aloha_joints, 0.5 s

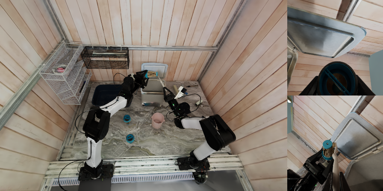R joints 18 93 34 79 -4 54, 415 -157 274, 88 36 31, 46 -46 -77, 9. L joints -29 119 90 36 15 -108, 525 -41 310, 71 -70 11, 11 27 96, 56. Camera -92 52 865, 61 -8 -79, -9 -100 3
[-0.514, 2.069, 1.569, 0.622, 0.265, -1.886, 0.62, 0.321, 1.627, 0.587, 1.375, -0.071, 0.947, 0.10]

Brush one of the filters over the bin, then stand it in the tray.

[-0.495, 2.081, 1.544, 0.751, 0.343, -1.805, 0.17, 0.313, 1.631, 0.564, 1.377, -0.056, 1.041, 0.00]
